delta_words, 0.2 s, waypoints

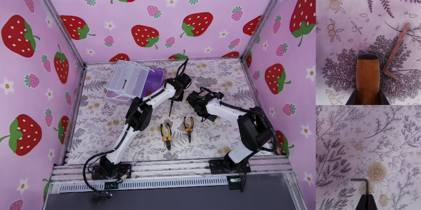R 287 898 461, 52 78 36, 68 -12 -72, 3. L 73 948 598, -2 92 38, 97 10 -20, 23. Camera 971, -2 87 49, 100 3 0

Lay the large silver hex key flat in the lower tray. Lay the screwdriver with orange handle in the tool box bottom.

R left 6 up 26 away 16 tipaway 7 cw 1 tipleft 2 close 3 L right 0 close 6
